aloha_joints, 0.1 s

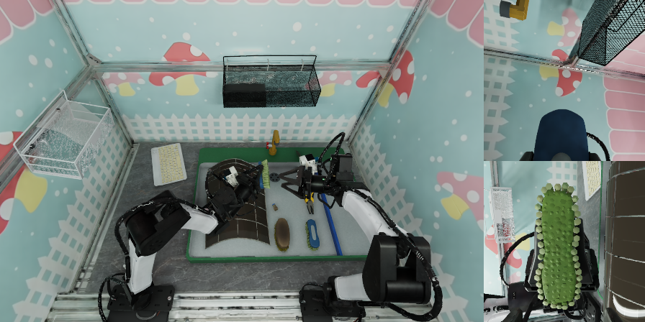R joints 0 81 54 -18 -71 43, 320 -150 241, 25 94 -24, 0 -25 -97, 56. L joints -50 113 51 73 -11 -99, 370 -74 225, 77 -61 18, -2 26 97, 34. Camera -126 -7 878, 64 0 -77, 2 -100 2
[-0.873, 1.981, 0.897, 1.275, -0.184, -1.731, 0.36, 0.000, 1.414, 0.942, -0.311, -1.236, 0.746, 0.60]

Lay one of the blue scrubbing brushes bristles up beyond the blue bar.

[-0.873, 1.981, 0.897, 1.275, -0.184, -1.731, 0.25, 0.065, 1.421, 0.908, -0.164, -1.176, 0.864, 0.73]
